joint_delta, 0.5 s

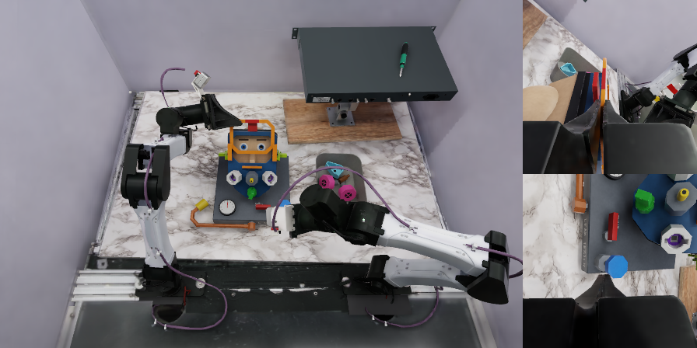R joints 65 60 49 -29 1 -40, 150 -39 177, 32 68 -66, 87 5 48, 0. L joints -4 120 75 88 78 -89, 413 108 261, 9 -99 12, -70 2 71, 5. Camera -164 42 956, 49 -1 -87, -1 -100 1

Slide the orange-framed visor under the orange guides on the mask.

L498490459508509515495
